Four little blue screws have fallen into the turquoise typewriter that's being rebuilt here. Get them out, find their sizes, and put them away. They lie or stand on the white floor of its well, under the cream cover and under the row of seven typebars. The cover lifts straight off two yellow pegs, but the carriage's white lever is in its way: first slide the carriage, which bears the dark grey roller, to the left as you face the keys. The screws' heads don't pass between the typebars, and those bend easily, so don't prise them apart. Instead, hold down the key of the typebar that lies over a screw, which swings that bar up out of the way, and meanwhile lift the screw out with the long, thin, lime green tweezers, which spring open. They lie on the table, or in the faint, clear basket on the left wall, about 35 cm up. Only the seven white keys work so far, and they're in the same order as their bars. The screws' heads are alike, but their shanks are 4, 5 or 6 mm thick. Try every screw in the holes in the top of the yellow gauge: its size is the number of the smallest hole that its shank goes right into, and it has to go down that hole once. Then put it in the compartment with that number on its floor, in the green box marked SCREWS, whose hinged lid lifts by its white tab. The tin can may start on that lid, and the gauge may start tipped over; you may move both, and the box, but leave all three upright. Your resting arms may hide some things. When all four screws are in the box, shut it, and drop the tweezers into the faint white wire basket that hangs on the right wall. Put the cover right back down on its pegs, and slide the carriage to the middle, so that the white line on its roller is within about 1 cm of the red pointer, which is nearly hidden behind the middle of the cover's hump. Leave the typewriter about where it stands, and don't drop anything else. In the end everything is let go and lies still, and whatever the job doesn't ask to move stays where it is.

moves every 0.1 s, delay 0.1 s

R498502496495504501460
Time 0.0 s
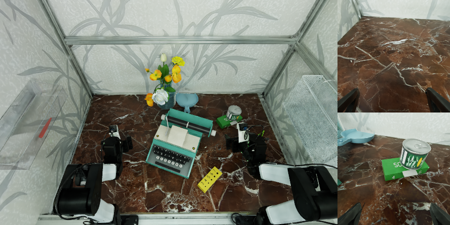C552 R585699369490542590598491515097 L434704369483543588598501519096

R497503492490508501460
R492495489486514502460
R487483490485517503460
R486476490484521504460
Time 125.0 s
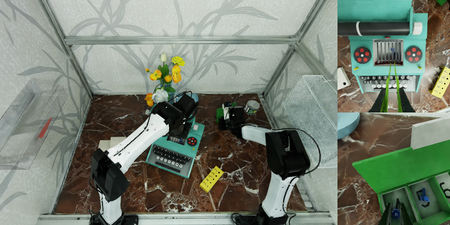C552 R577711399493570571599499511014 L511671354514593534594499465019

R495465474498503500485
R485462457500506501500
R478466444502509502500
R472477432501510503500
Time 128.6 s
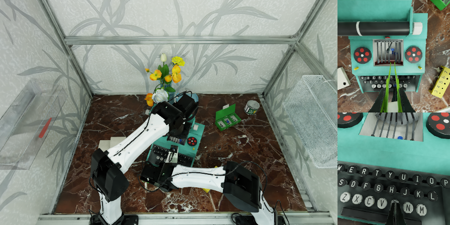C552 R505706334517570570597499477002 L511671354514593534594499465019

R499505499
R499510499
R499514500
R499516500
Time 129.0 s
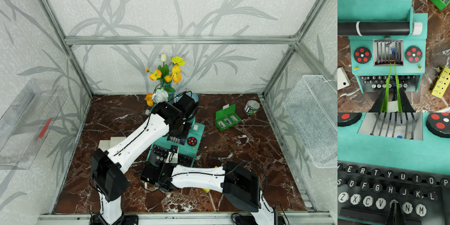C552 R505707334517569570597498477002 L511671354514593534594499465019

R498518499
R498519498
R498521497497500501498
R498521496496500501498
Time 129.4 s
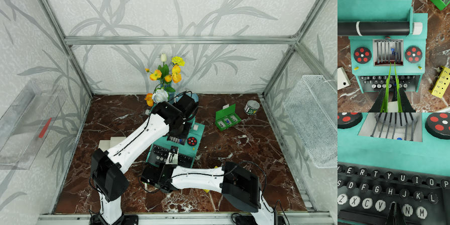C552 R506707335518567572597499477002 L511671354514593534594499465019

R498521496495500501498
R498521496494500501498
R498521495494500501498
R499521495494500501498
R499521495494500501498
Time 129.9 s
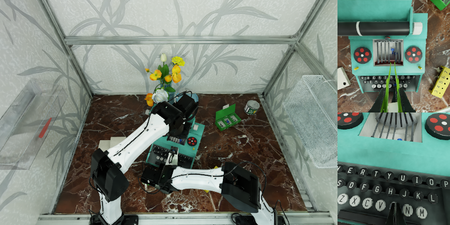C552 R506707335518566573597499478002 L511671354514593534594499465019

R499520496494500500498
R499520496494500501498
R499520496494500501498
R499520496494500501498
R499520495493500500498
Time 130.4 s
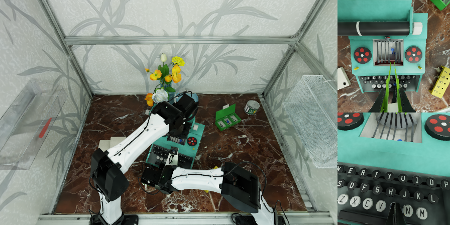C552 R505707335518565574597499478002 L511671354514593534594499465019

R499520495493500500498
R499520495493500500498
R499516495493500500498
R500513495493500500498
R500506495493500500498
R500499495493500500498
R500492495493500500498
R500485495493500500498
R500477496495500500498
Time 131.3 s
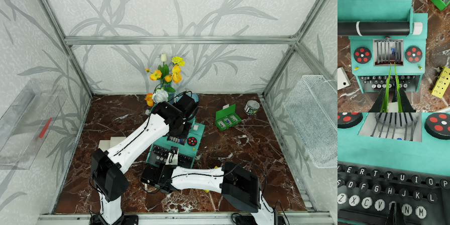C552 R506707334518567572597498478002 L511671354514593534594499465019

R499468497497500501498
R500459497499502504498
R503452496501504506498
R519456489503508509498
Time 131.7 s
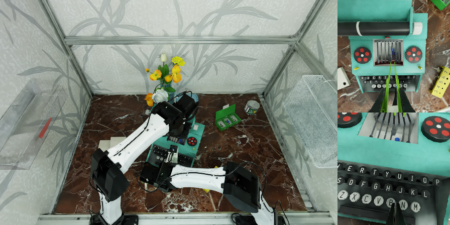C552 R506704333521569569597494477002 L511671354514593534594499465019

R534460484504511512498
R548463488505510512498
R553466493505508511498
R551463508506503509498
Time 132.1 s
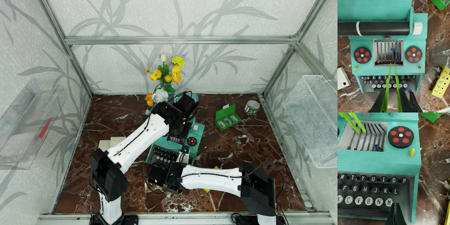C552 R519697329524570568595497468002 L511671354514593534594499465019

R546461520507499509498
R543460535507495508498
R538460542507491506498
R533464548507486505498
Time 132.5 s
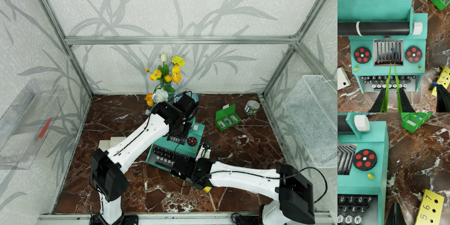C552 R539691333524569568594502466002 L511671354514593534594499465019

R528468552506483504498
R523473555507480503498
R519474559507478502498
R515477561508476502498
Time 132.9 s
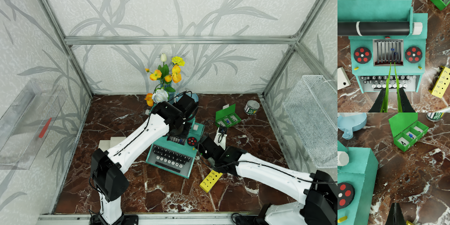C552 R556688348519569570596501472002 L511671354514593534594499465019

R513476564509475502498
R511478566511474502498
R509482567511474501498
R507488568510474500498
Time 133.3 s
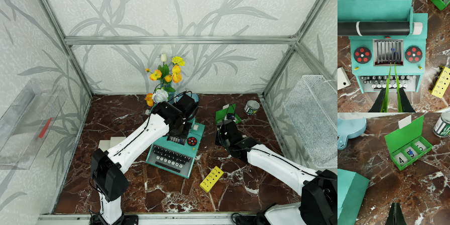C552 R568690365510570570599500486002 L511671354514593534594499465019

R506487570511475500498
R505482574514476501498
R505480575516478502498
R499485557516483502498
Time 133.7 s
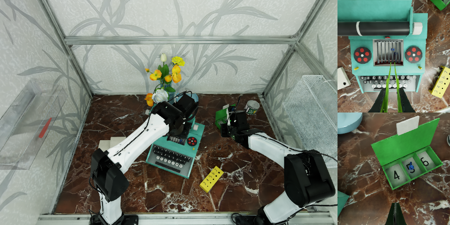C552 R577699382500573568600498502002 L511671354514593534594499465019

R494489540516488502498
R489486525514491502498
R488483519513493502498
R491480516511495502498
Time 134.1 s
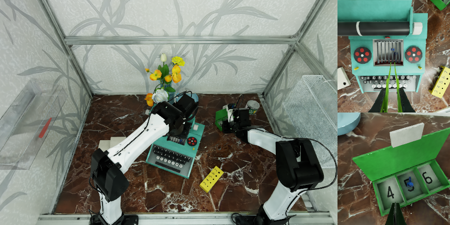C552 R579705390495571570599498510002 L511671354514593534594499465019

R492478514511496502498
R493476514510496502498
R493476513510497502498
R493476513509497502498
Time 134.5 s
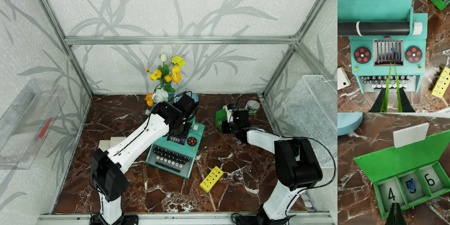C552 R579705391494570571599498511002 L511671354514593534594499465019

R493476513509497502498
R494478512509497502498
R495480510507498501498
R497483508506499501498
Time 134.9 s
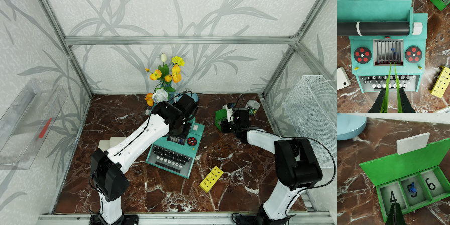C552 R578704392492568573599498513002 L511671354514593534594499465019

R498486505504500501498
R499488504503500501498
R499490503
R499492502
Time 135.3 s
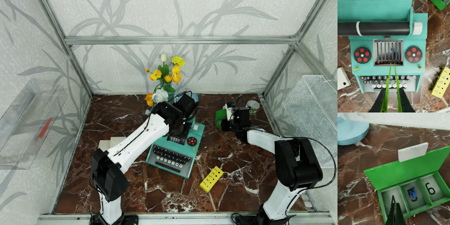C552 R577701393491565575599498514002 L511671354514593534594499465019

R500496500
hold
R500502499
R500503499
